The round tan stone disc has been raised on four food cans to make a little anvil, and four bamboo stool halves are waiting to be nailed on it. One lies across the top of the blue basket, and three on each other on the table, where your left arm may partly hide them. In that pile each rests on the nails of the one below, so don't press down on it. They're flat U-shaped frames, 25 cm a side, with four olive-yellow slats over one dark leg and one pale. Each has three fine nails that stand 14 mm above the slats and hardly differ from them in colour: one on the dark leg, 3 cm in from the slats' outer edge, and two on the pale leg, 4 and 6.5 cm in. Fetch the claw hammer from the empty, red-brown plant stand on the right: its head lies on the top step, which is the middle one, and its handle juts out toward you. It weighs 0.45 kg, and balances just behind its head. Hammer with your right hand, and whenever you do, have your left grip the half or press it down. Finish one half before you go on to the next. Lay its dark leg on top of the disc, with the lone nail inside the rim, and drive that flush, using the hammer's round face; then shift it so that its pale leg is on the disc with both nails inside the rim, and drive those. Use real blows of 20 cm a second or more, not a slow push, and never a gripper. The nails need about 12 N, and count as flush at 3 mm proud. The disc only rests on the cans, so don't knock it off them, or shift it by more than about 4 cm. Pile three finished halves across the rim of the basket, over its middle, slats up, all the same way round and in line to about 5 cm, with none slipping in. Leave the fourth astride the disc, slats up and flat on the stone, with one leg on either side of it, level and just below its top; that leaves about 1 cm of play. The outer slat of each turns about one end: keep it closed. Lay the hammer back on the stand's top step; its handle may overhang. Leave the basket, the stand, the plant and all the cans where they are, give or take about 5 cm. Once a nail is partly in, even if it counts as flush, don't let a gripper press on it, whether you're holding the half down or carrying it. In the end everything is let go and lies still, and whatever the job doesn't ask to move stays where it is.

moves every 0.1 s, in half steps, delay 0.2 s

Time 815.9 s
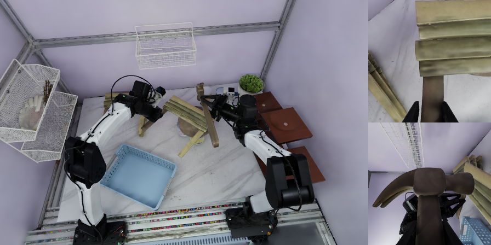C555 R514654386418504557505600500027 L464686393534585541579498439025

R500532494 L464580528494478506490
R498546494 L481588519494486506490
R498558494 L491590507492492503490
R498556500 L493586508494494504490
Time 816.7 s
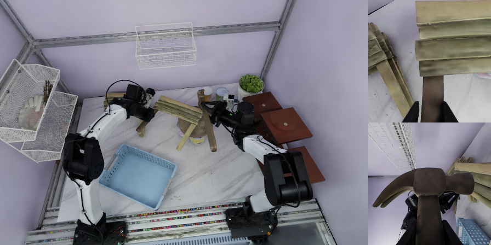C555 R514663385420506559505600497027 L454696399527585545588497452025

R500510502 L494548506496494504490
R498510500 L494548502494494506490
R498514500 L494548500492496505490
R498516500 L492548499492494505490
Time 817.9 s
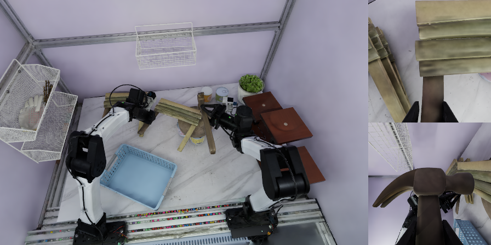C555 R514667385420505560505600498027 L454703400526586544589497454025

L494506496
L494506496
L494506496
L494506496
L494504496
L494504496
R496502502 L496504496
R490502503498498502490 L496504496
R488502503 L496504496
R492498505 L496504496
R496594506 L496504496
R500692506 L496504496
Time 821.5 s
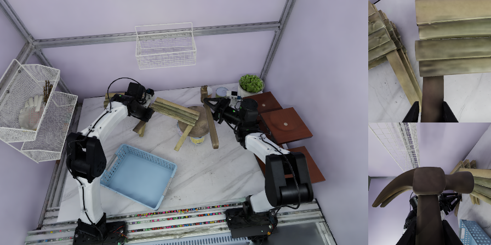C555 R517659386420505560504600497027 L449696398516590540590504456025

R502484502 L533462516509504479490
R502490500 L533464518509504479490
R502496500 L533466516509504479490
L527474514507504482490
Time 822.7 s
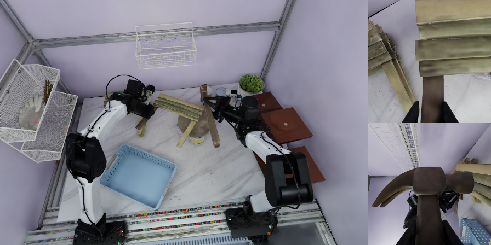C555 R517657387419505558504600497027 L454692400525587543589498454025

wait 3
R492498495502496500490 L489500481
R482500493502490500490 L478500464
R467504490500480500490 L459502427500498500490
R457506487500472500490 L445494398
R447512486500468500490 L434482379506496498490
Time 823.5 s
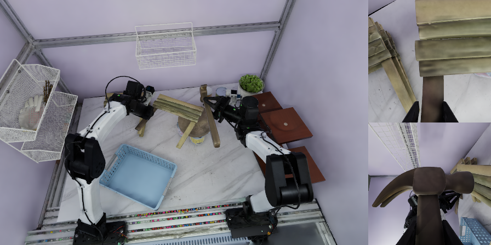C555 R516657386418505557504600497027 L452693397524587542589497454025

R441522486496464500490 L432476377510498499490
R451526489496470500490 L435480373510500499490
R463522491496476500490 L435492371506500498490
R476516494498486500490 L433502367
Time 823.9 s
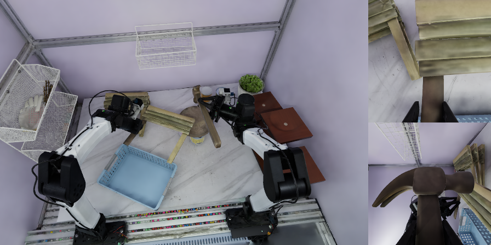C555 R510656384411505545504600498027 L440691377522588543591498458025

R486512499500490500490 L433510363
R490512501500494500490 L435514363498502500490
R490512503 L440520359494504500490
R492514505 L454546379490506499490
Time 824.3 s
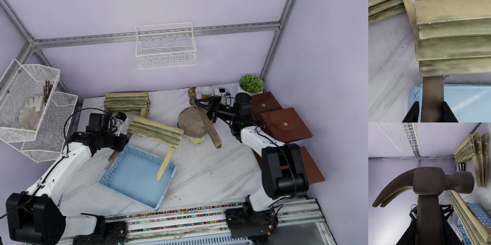C555 R507657383408504539504600498027 L428688357521585548592499461025

R492516505 L469570396488508499490
R494514506 L489584427486510499490
R496510502 L499584450486510499490
R496502500 L504568470490510497490
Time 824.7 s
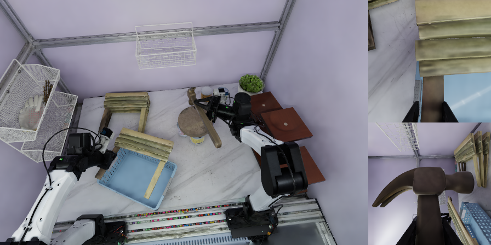C555 R507658383408505538504600497027 L419690341520584551593500463025

L505560482496508498490
L505554486498506498490
L507552486498506498490
L507538488498506496490
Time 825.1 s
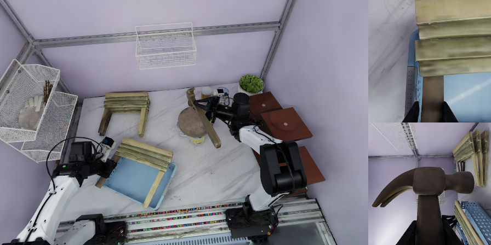C555 R506659383407505537504600497027 L418700336520586547592499461025

L507526490498504496490
L507518490498504496490
L509520489496504498490
L509522485494506498490
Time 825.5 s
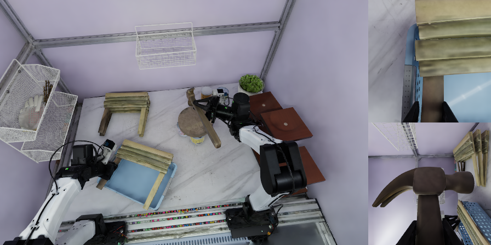C555 R506659383407505537504600497027 L417703336521585548592499461025

L509522483494504498490
L507520484494504498490
L505512488
L502506494
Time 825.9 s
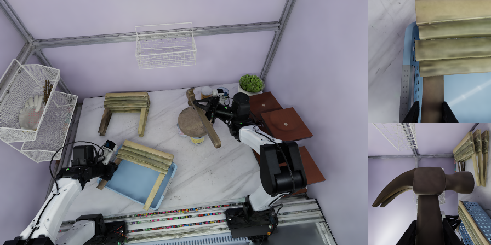C555 R506659383407505537504600497027 L418704335521586547592499461025

L502504496
L500502496
hold
L498502498
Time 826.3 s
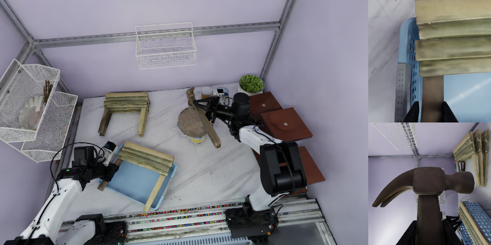C555 R506659383407505537504600497027 L418705335523586546592497460025

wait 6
L500502498498500500518
L500502498498500500518
L500502498498500500516
L498502498
L496502498
L496502498
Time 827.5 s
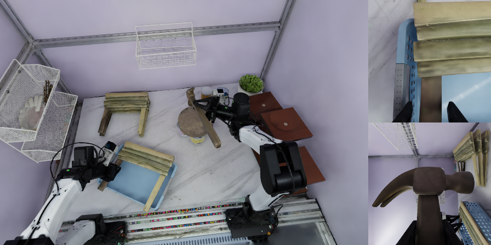C555 R506659383407505537504600497027 L419705335524585546591497459042

L496502498
L496502500
L493476508504500502500
L493452516510498503500
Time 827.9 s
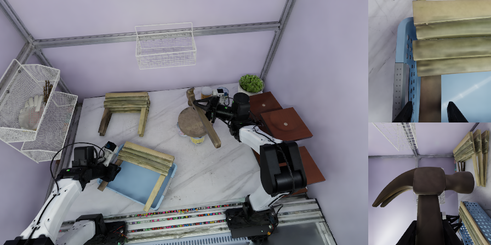C555 R506659383407505537504600497027 L419705334524586546591496459042

L489416513508498503500
L485392509506498502500
L469416542504492500500
L457458571500486496500
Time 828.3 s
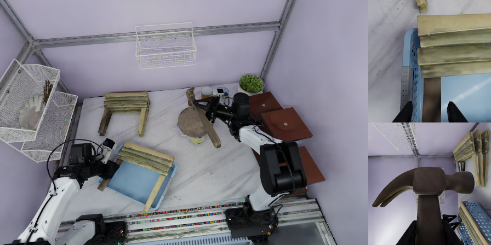C555 R506659383407505537504600497027 L418697336523584548591498459042

L447498605500482494500
L445510631507482492500
L446498649519482493500
L445474661530480494500
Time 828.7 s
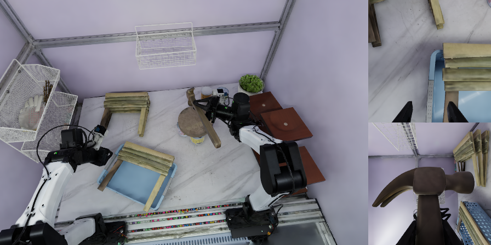C555 R506659383407505537504600497027 L411692347520585548594497467042

L443474662532480494500
L443484658530480494500
L444496648526480494500
L446500643526480494500
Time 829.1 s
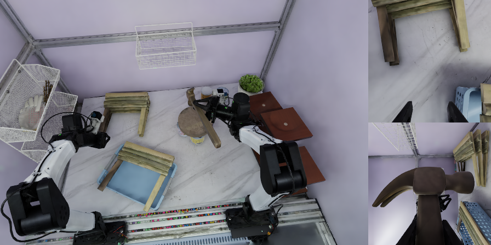C555 R506659383407505537504600497027 L401694371516581556597497476042

L446504637524480494500
L445506633524480496500
L445508627524480496500
L446510621522480496500
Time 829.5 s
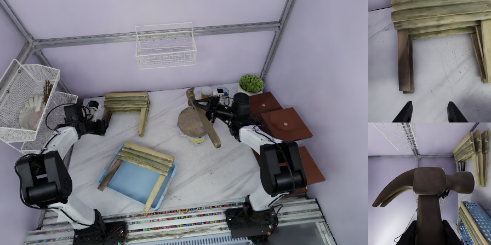C555 R506659383407505537504600497027 L395698389514577562599496483042

L451508597520482497500
L458502579518484499500
L470494550514488501500
L480488535512490501500
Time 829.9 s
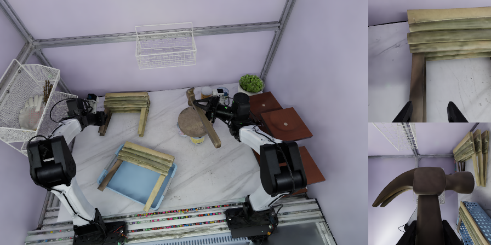C555 R506659383407505537504600497027 L388703405510573568599495491042

L482488523510492501500
L485492519508494501500
L487494517506494500500
L487494517506494500500
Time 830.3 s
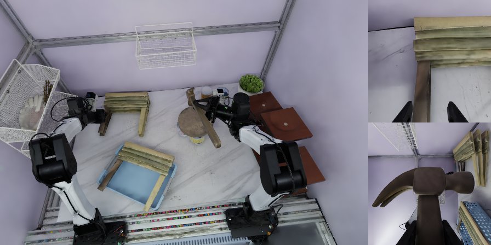C555 R506659383407505537504600497027 L387702407509571570600495492042

L489496515506496500500
L491498509
L494500504
hold
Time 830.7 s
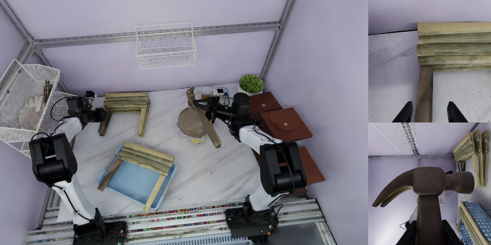C555 R506659383407505537504600497027 L386702409508569572600495494042

hold
hold
hold
L498520524498504502500
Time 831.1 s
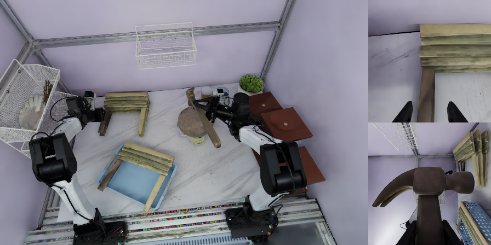C555 R506659383407505537504600497027 L385702410507569572600495495042

L497534542498506502500
L497544550496508502500
L501546538494510502500
L507526521496510502500
L512522507498508502500
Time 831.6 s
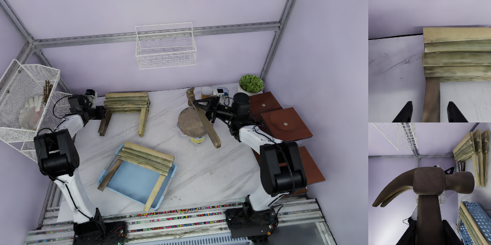C555 R506659383407505537504600497027 L383707418507569572600496494042

L514524495498508500500
L514530495498506500500
L515536493496506500500
L515542491496506498500
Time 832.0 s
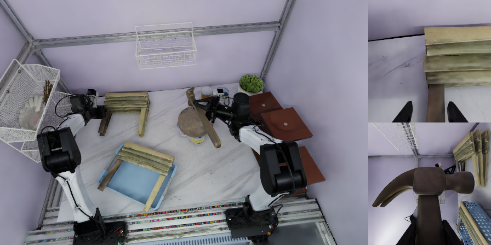C555 R506659383407505537504600497027 L382708419507569572600497493042

L515544487494506498500
L515542487494506498500
L517540489496506498500
L515534489496506500500
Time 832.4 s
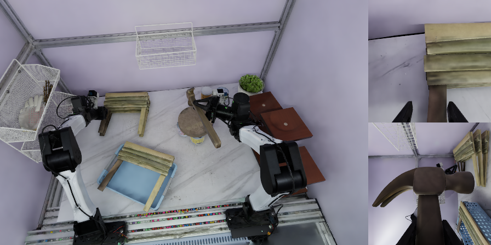C555 R506659383407505537504600497027 L382711420507569572600497493042

L515530489496506498500
L515524489496506498500
L515522489496506498500
L517522487494506498500
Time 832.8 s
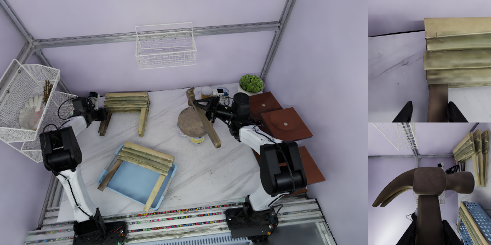C555 R506659383407505537504600497027 L382713420507568573600497493042

L517524487494506498500
L515520487494506498500
L509514491496504500500
L504508496
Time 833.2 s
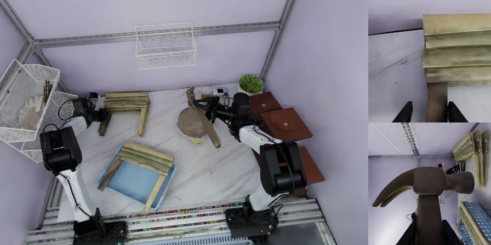C555 R506659383407505537504600497027 L383715419508569572600496493042

L502504498
hold
hold
hold
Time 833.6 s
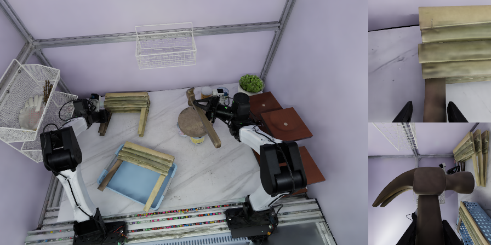C555 R506659383407505537504600497027 L383716418509570571600496491042

L500500498500500500460
L502500498500500500460
L500502498500500500475
L500500498500500500475
L500500498500500500475
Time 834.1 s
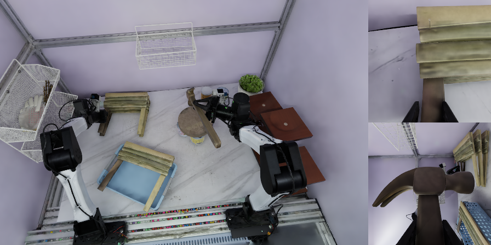C555 R506659383407505537504600497027 L384716418509569571599496491025

L500500498
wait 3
L497472508506500502490
L497442516512500503490
L505404516512500505490
L513366515512502505490
L558350504508508505490
L598338499506516504490
L633338493504520504490
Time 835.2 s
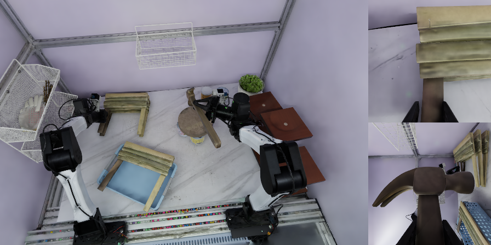C555 R506659383407505537504600497027 L385714417509573568599496490025

L647348490502522504490
L644370480500522504490
L636390473496520504490
L632404473498518504490
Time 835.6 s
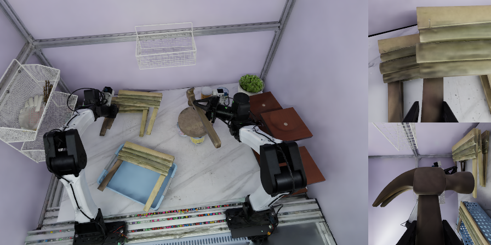C555 R506659383407505537504600497027 L406703414516577562597498478025

L634408477500516504490
L638410479504518502490
L640408480504518500490
L638414473506522498490
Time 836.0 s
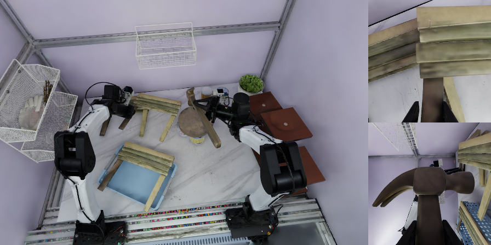C555 R506659383407505537504600497027 L430700408521584550593499464025

L635424465506524498490
L628442449504530498490
L623448436504536498490
L619444428506542496490
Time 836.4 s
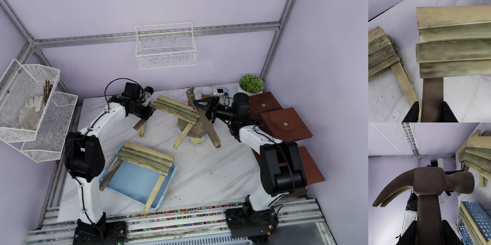C555 R506659383407505537504600497027 L454696401526586544586499449025

L618442420509548493490
L608452421509546491490
L595456428509542489490
R502516500 L567466459511528487490
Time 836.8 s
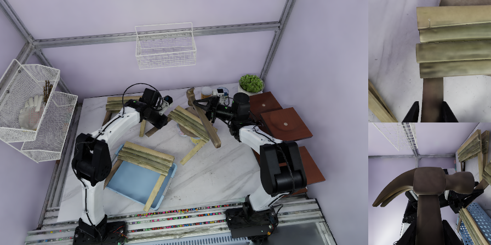C555 R506659383407505537504600497027 L472699388532589533573500431025

R500530500 L544480479511518487490
R500548500 L526488494509510487490
R500566500 L520496495507506486490
R500576500 L518500495505506488490
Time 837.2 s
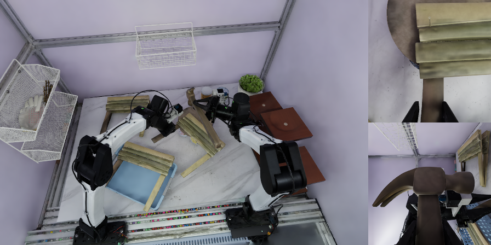C555 R506659383407504537504600498027 L480702381536588530563501422025

R500572500 L517504493503506490490
R500546498 L515502493499504492490
R500524498 L515500491497504492490
R500514498 L513500491496504494490
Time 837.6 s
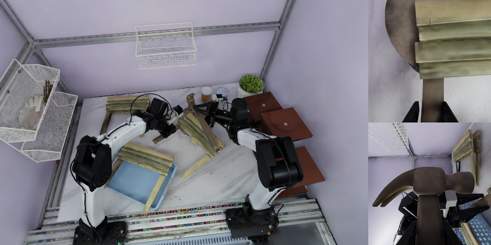C555 R506668384407506537504600495027 L481703382539586533562502421025

R500516498 L513500491496504494490
R500518496 L511500491494502496490
R500520496 L511500489494502496490
R502520498 L511500489494502496490
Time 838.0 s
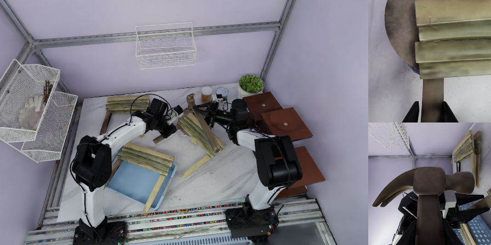C555 R506667384407504537504600498027 L481703382540585534561502421025

R500518500 L511500491494502496490
R500510500 L509500491496502496490
L507498492
L506498494
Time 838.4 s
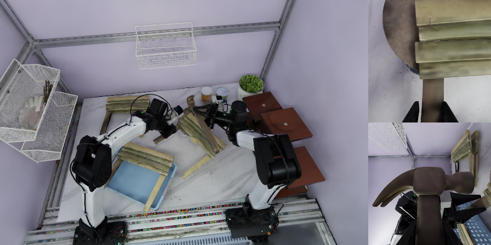C555 R506670383407505537504600497027 L482703381541585532561501421025

L504498496
L504498496
L504498496
L502498498
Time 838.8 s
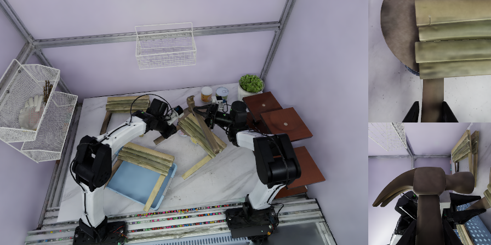C555 R506670383407505537504600497027 L482703381542585532561500421025

L502498498
hold
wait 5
L496498504
L494498504
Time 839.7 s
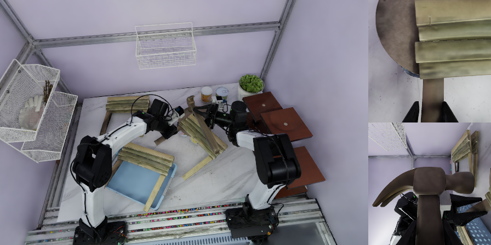C555 R506670383407505537504600497027 L483703380542585531560499420025

L494500504
R498594498502502498490 L496500504
R496690498 L496500504
R496576498 L496500504
R496400496 L496498504
R502340494490504499490 L499484512504500500490
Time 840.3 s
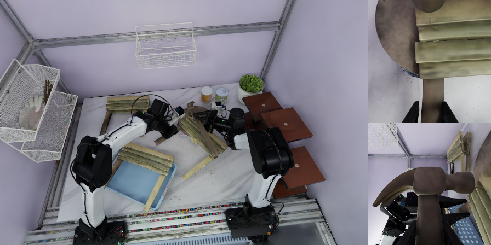C555 R506683383407504537504600501027 L483703380543585531560499420025

R508350501 L505462520508500497490
R516408507 L503442516506500498490
R523470512478502496490 L501420514
R523488510474500496490 L501418512504498498490
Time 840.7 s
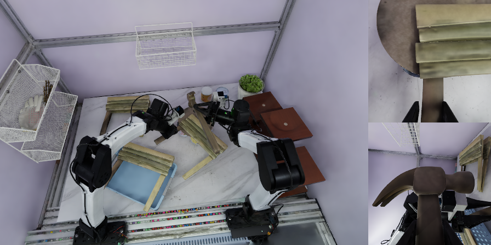C555 R506661382407500538503600509027 L483702380542585531560499420025

R522466508486502499490 L499424510504498498490
R512454503 L499442508
R504454496 L499454510506498496490
R500462496 L503458516508498497490
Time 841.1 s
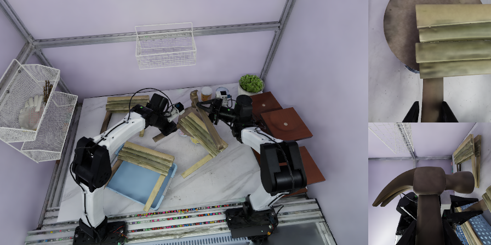C555 R510661384408506539505600497027 L482696379541587527560497420025

R500466498 L507456521512498495490
R500468500 L508454525515498493490
R502466500 L508454527515498493490
R502468498 L508456525515498493490
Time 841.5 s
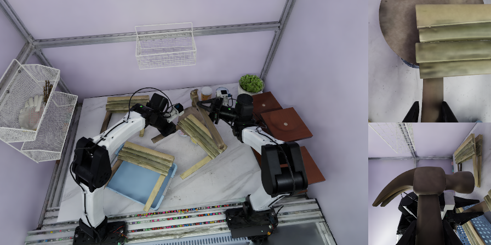C555 R510661384408506539505600496027 L482696377539588525560496420025

R502476498 L507464521512498495490
R500490500 L501478514508498497490
L497486508
R500508502 L498488506
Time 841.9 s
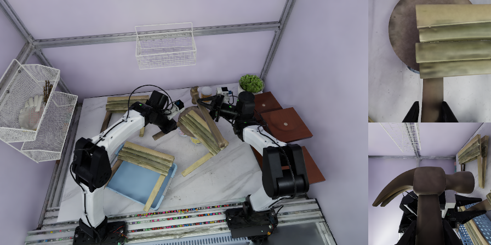C555 R510656383408504538505600500027 L483693380541586529560498420025

R500508502 L498488506
R500506502 L498490504
R500506502 L498490502
R500506502 L498490502
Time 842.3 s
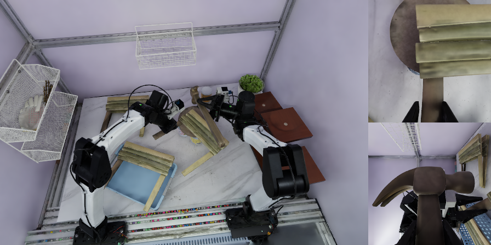C555 R510656383408504538505600499027 L483692380542586530560498420025

R500506502 L498492502
R500506502 L498496502
R500506502
R500506502
